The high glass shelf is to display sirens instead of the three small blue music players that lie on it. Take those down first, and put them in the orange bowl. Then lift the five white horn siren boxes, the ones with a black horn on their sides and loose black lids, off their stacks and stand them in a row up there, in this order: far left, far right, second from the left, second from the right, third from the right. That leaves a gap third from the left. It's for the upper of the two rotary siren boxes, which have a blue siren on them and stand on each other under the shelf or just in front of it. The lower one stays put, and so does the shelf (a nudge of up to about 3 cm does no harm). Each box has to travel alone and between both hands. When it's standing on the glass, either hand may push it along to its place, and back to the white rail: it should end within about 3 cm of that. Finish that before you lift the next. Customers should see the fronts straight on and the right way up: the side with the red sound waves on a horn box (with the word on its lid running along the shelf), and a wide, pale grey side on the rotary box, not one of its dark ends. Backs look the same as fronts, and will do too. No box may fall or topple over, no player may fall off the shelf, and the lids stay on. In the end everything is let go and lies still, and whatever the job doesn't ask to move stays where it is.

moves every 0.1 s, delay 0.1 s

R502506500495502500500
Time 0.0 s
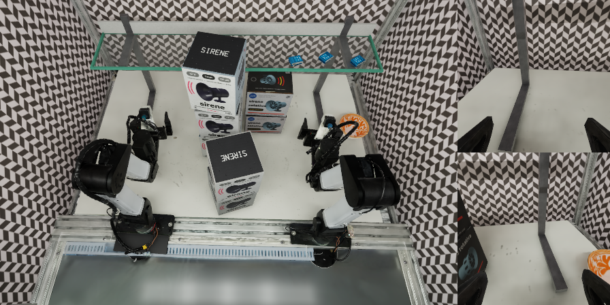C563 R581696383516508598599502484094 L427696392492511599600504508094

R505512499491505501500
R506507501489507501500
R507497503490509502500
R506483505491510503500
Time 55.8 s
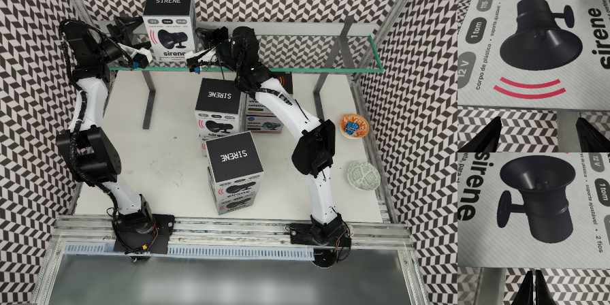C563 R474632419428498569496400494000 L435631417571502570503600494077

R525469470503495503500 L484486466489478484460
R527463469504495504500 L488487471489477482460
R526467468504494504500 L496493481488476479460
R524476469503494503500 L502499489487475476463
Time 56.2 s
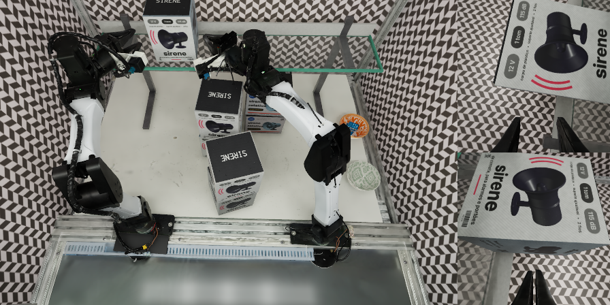C563 R481627411425499566496400494000 L432625404555499584517598489029

R525484469502494502500 L516501494488476475472
R525486468501494502500 L524500495489476474494
R525485467502494503540 L527498498491476474500
R525483467502494504540 L526499500492475474500
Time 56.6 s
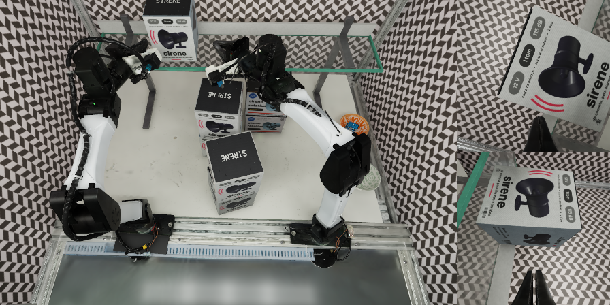C563 R489628402422502563495400496013 L445624399541499591539591484000

R524485468503493504540 L524500503492475474500
R523487469502493503537 L524502505492474473500
R523491469502493503530 L525502505493474472500
R522493468502493503513 L527502506494473471500
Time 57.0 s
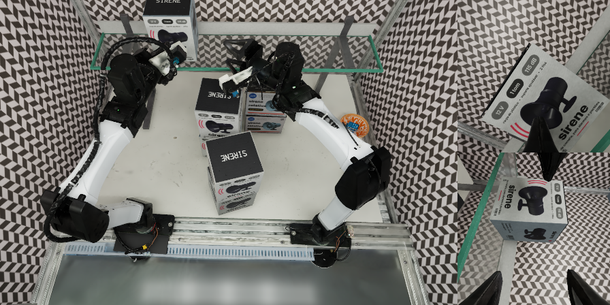C563 R497627393419501559496400496075 L460624398526500597560579484000

R524496465502493503500 L533501509495473471500
R525497464502493503500 L537498509496473470500
R525498464502493503500 L537496511498475470500
R525499465502493503500 L534498513499475470500
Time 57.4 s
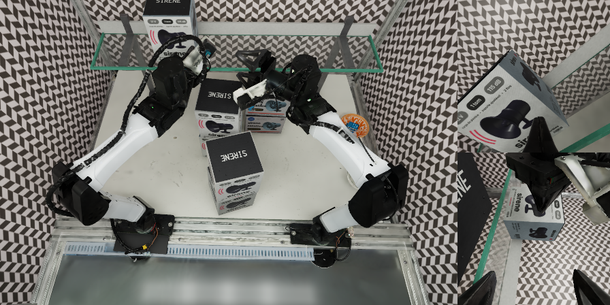C563 R506630382417502555496400497075 L477627399508505600578562490000

R522500468502493503500 L523503518500477472500
R519502470501493502500 L517506521500478473500
R517503471501493502500 L506510528501480475500
R516505472501493502500 L500511533501481476500
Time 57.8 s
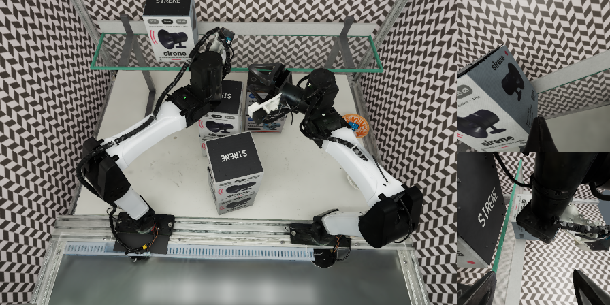C563 R513632373414501551497400497075 L485629406490507599590543506000

R516507472501494502500 L493515540502482477500
R516507473501495502500 L486518548502482479500
R513506475501496502500 L481519548502484482500
R511504478501496502500 L482518543502487485500
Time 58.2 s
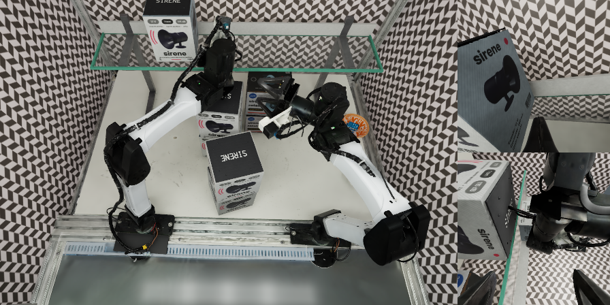C563 R519637365412501548497400497075 L482633421475510596594525522000

R509503480501496502500 L484513529502492489500
R508504482501496502500 L485507520502495491500
R509508477501496502500 L473503511502496494500
R511511473501496502500 L463501507502497496500
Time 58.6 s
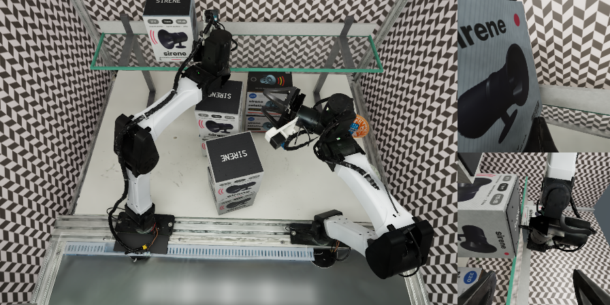C563 R522640359411500546498400496075 L475636428468512594594517530000

R512515469501496502500 L455501503502498498500
R512517467501496502500 L449494499503499498500
R509520467501496502500 L445485497505499497500
R508521468501497502500 L445482497505500497500
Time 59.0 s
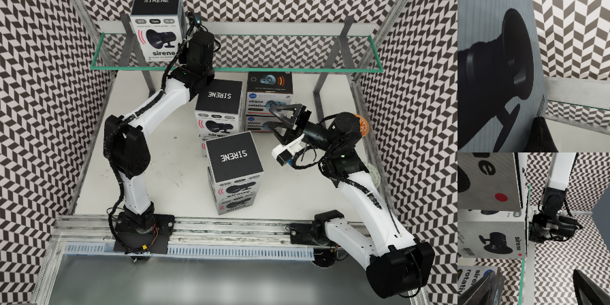C563 R526647349410499544499400496075 L460641429467515593593518531000

R505522470 L448484497505501498500
R503523472501500502500 L450488498504501499500
R499523474501500503500 L451490499504501500500
R496524475501500503500 L451491499503501500500
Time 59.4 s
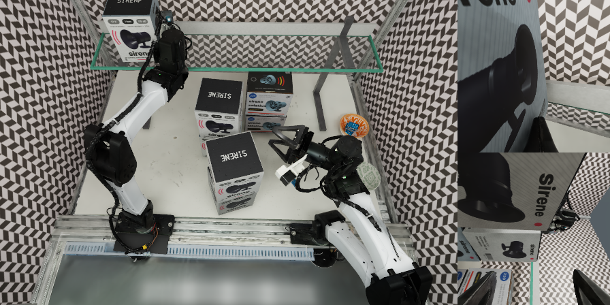C563 R527655338409497542500400493075 L442639429466515593594516532000

R494521478501500503500 L454491499503501500500
R493521482500500503500 L456490498504501500500
R494515486 L469490499504501500500
R495512489500500502500 L479491500504502501500
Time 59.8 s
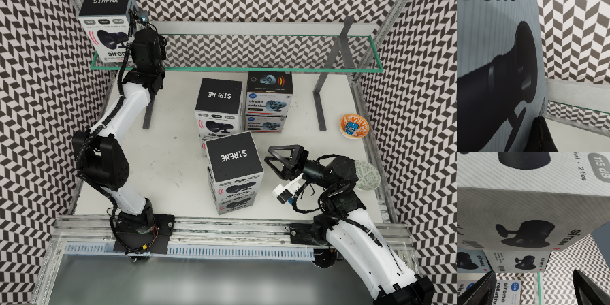C563 R524663330408495538502400493075 L426640429465516593593515532000

R498504495 L492490501504502501500
L497491500504502501500
R501498502 L498489500504501501500
R501498502 L498489499504500500500
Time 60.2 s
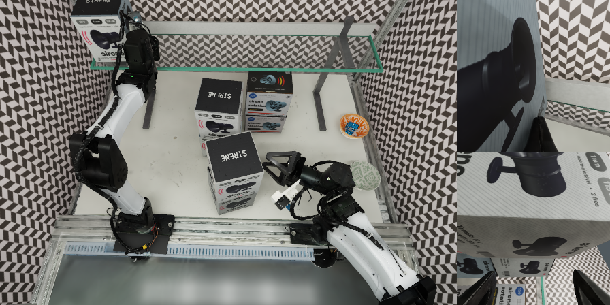C563 R523665328408495538503400492075 L424640429468516593594515530000

R500498501 L498488499504500500500
R500498501 L498488499504499500500
L498488499504499500500
L498490499503499500500
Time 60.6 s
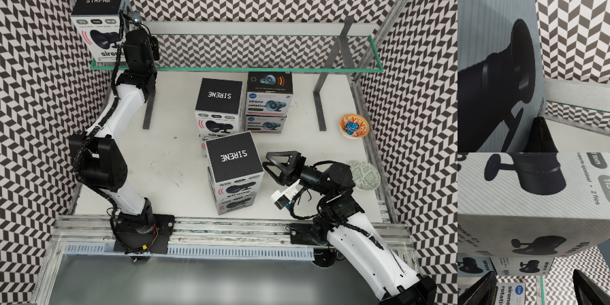C563 R523665328408494539503400492075 L424639429468515594594515530000

L498492499
L498494500
L499496500
L499496500
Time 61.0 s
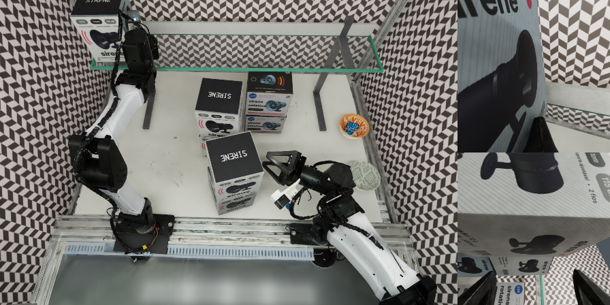C563 R523664329408493539504400492075 L424638429468513594594515530000

L499496500
L499496500
hold
hold
L500502500
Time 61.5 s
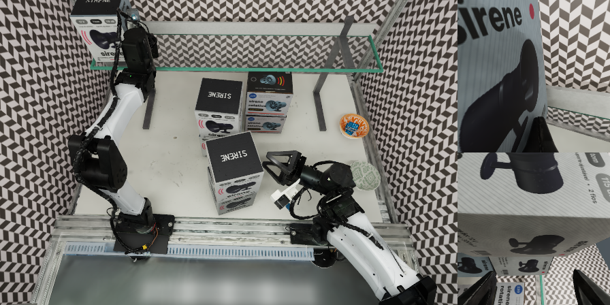C563 R523664329408493539504400492075 L424637429467512594594514531000

L500503500
L500502500
L500502500
L500502500
L500502500
L500502500
L500502500
L500502500
L505503494499500502500
L510503487498501504500
L520502471496505508500
L527501458495508512500
L537500444494513515500
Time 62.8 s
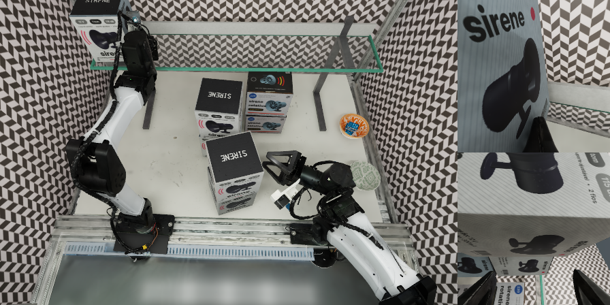C563 R523664329408493539504400492075 L426636422467512594593520530000

L542501438494517518500
R499500500 L544508434493518520500
L544513434492519522500
L544519435492520524500
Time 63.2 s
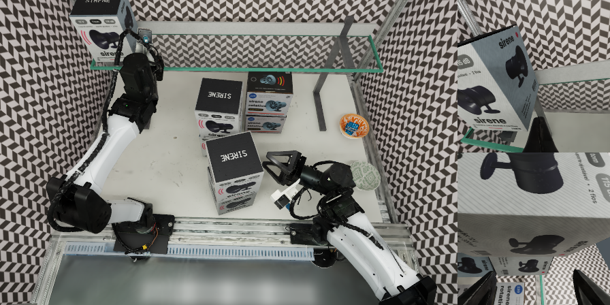C563 R523664329408493539504400492075 L438631398482508598593535515000

L542523436492520525500
R499500500 L540526436493520527500
L538527436493520528500
R499500500 L536529436495521529500
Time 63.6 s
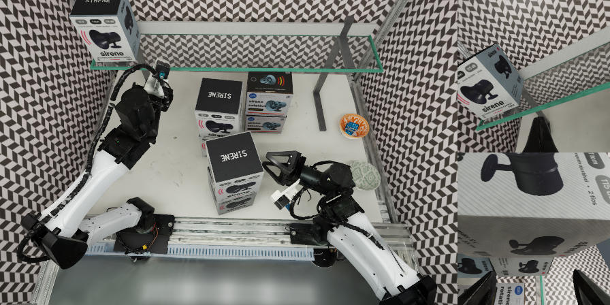C563 R523664328408494538504400492075 L451632374502506600584554495000

L535531436496522529500
R499500501 L533534439497523529500
L531535443498523529500
L528535447501523529500
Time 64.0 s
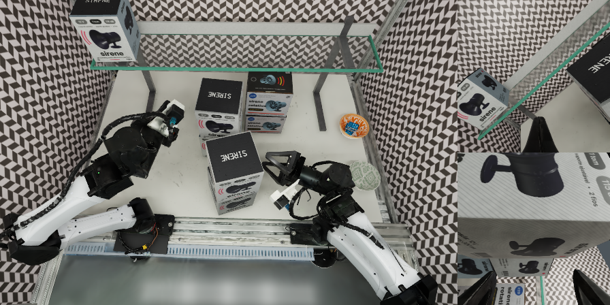C563 R523665328408494539504400493075 L460635350530505595568569475000

R499499500 L528539450503524530500
R499499499 L529543450506526529500
R499499499 L530543449508528528500
L529547453509527526500
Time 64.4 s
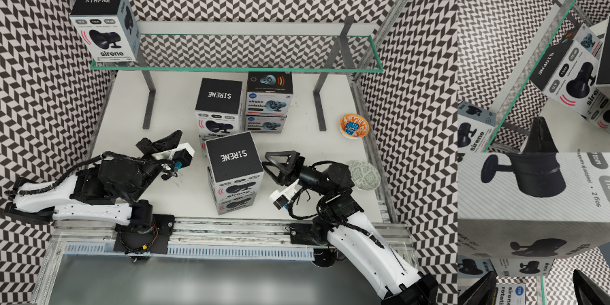C563 R523665328408494539504400493075 L469643332557510582540583462000

R499499499 L527550458510525524500
L523552468510520522500
L520551474509517520500
L517543481507513516500
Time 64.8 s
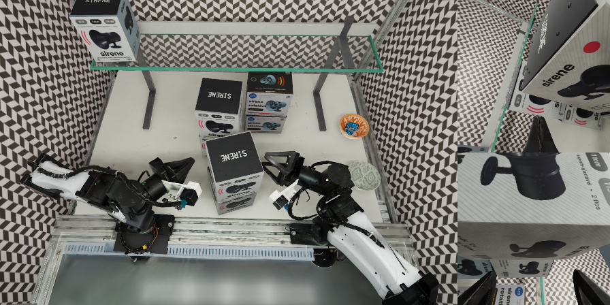C563 R522665328408494539504400492075 L475657321571516569514593465000

L515536483505512512500
L512525486502509508500
L510516488500508505500
L509510490499506503500
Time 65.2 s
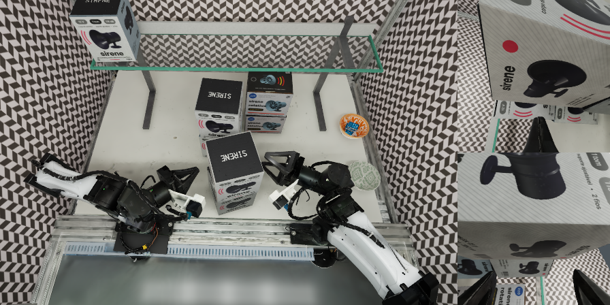C563 R522665328408494539504400492075 L477663319573519566504595469000

L508510491500506503500
L508510492500505502500
L508510492499505502500
L507509493499504502500
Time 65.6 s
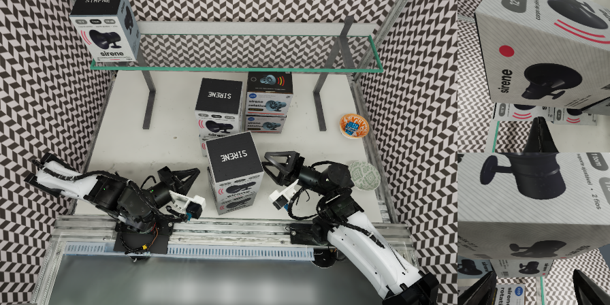C563 R522665328408494539504400492075 L478665318574520564502595469000

L505506495499503501500
L503504497
L502503498
hold
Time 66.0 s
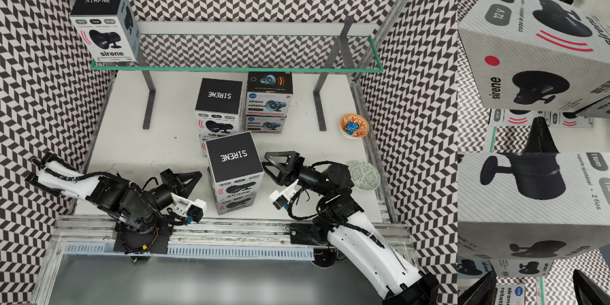C563 R522665328408494539504400492075 L479666317576521562500595468000

hold
hold
L499499502
L499499502
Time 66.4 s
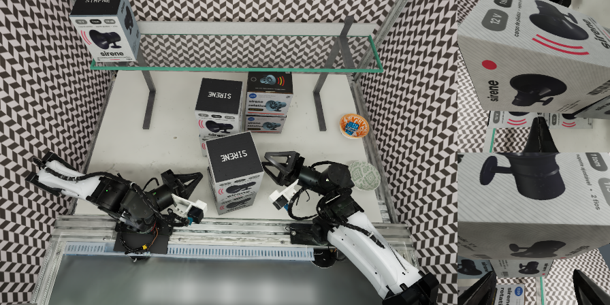C563 R522664328408494539504400492075 L479666316576521561499595468000

L499499502
hold
R494499501500502501500 L506498502500501499500
R489498501501503501500 L514497503
R487498501 L516497503
R490499505500504501500 L517498501501503500500
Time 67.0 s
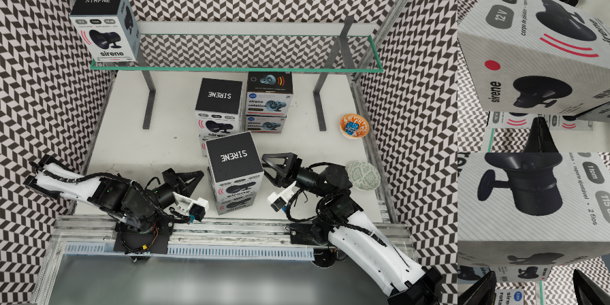C563 R519664326407493537504400492075 L481666318575521563501594467000

R491499504500503500500 L515498499501504500500
R491498500501500500500 L512498499501503500500
R490498494501496500500 L513497496501505499500
R489497489501493501500 L513497494500506499500
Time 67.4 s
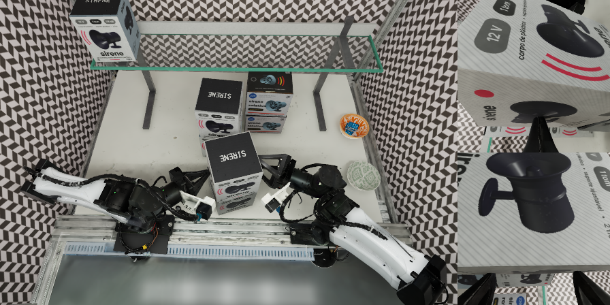C563 R516666326408494539503400493075 L485666318576521562501594467000

R489497485501490500500 L512495494500506498500
R489497481501488500500 L512494492500507498500
R490488480501487500500 L512484491501508497500
R490479480501487500500 L512475490502508496500
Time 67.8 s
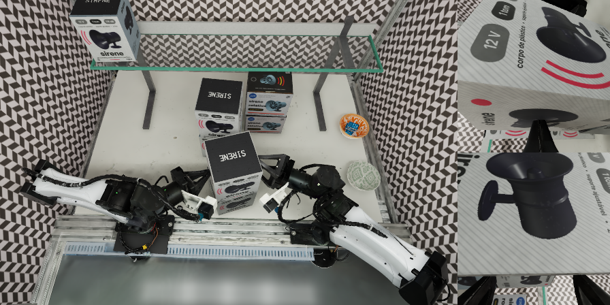C563 R516666326408494539503400493075 L485666318576520562501594467000

R491466479501486500500 L514460490503510496500
R492454478501484500500 L516446490503511495500
R497439478502484501500 L522432492504511494500
R500433479502483501500 L527427494505512494500
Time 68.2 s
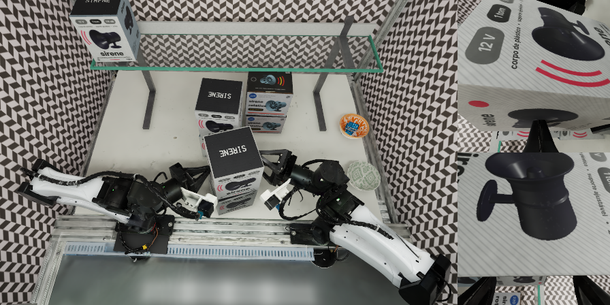C563 R517655327409496540502400494075 L486655319576518562502595470000

R505428481502484501500 L532426497506512496500
R507426484502484501500 L536427500507511497500
R509430486502485501500 L539433502507511498500
R509435488503485501500 L541439503507511500500
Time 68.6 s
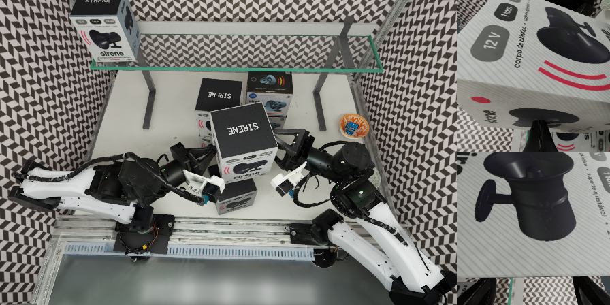C563 R523632331410493544503401490075 L492632323576511564507597475000

R507446490502485501500 L541451505507512501500
R505452491503485500500 L541458506507512501500
R503460494503485499500 L542467510507513501500
R504464497503485499500 L544471513507514502500
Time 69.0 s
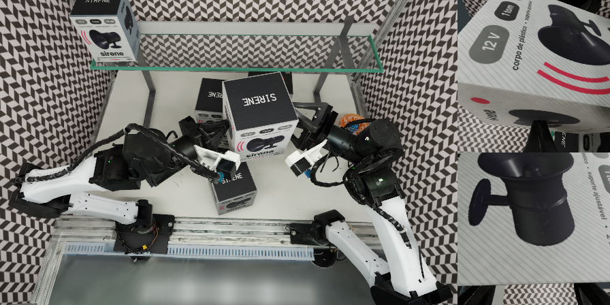C563 R530616337413492549503401488075 L499617331575507566508598480000

R505468503504486499500 L547475520507514502500
R506471508505486499500 L550478525508515502500
R507474516506487498500 L552481532508515501500
R507474521507487498500 L555481536508516500500
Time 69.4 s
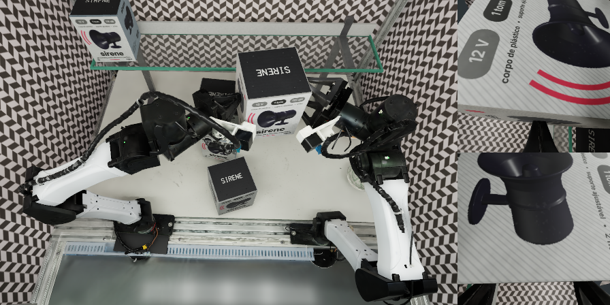C563 R538611350417493555502400491075 L506612346571508570505599484000

R507475524509487497500 L556482539509517499500
R506477527509487497500 L557483538510518498500
R504480526509486497500 L559487537510520498500
R501480526510485497500 L560488534510522498500
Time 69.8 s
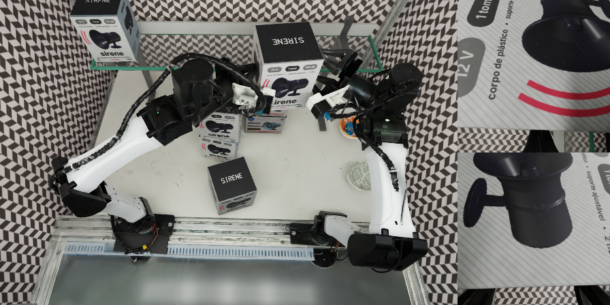C563 R548611372421495561501400494075 L516612369568508573502599487000

R499482526510485497500 L561489533511522497500
R497484528510484497500 L561492532511522497500
R494487529509484496500 L562496531511522497500
R492489531509483496500 L563498530512522497500
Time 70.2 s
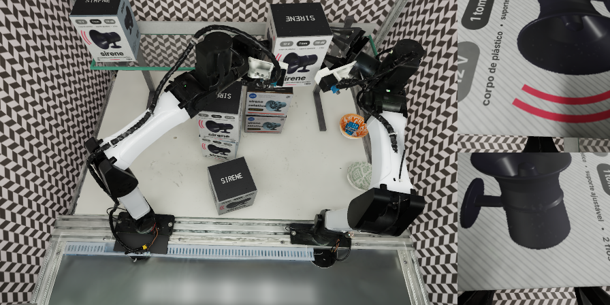C563 R556612389423495564501400494075 L524613388568506573502600490000

R489492529509483496500 L563501526512523497500
R487494528509482496500 L563505522512523497500
R482495521509482496500 L561506514511524497500
R478495516510481496500 L559506507511524497500
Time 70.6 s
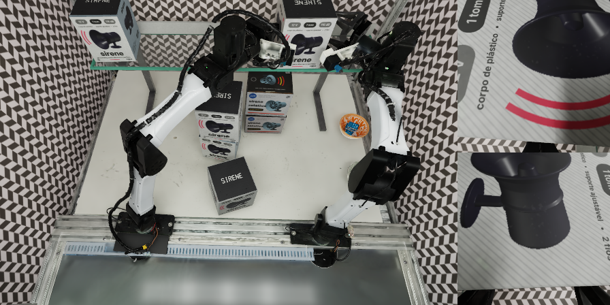C563 R565617411426495567501400494075 L533618411568500573503600496000

R472495505510480496500 L554505495511524498500
R469494499511480496500 L551504485511524498500
R465500489509479496500 L548508474509524500500
R464505484508479496500 L546510467508524500500
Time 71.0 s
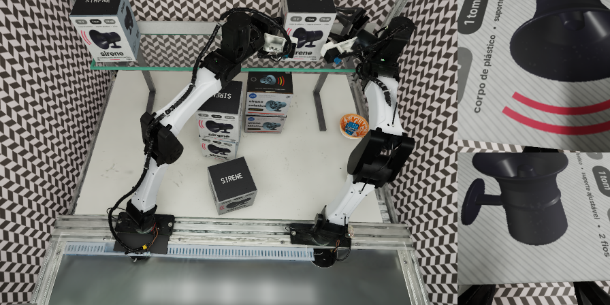C563 R568622420426494567501400492075 L536623422569497572504600500000

R464506480506480497500 L544512463506523501500
R464511479504480497500 L544517462504522502500
R466515483501482498500 L539523464501520505500
R469518486498484499500 L536527467498518506500
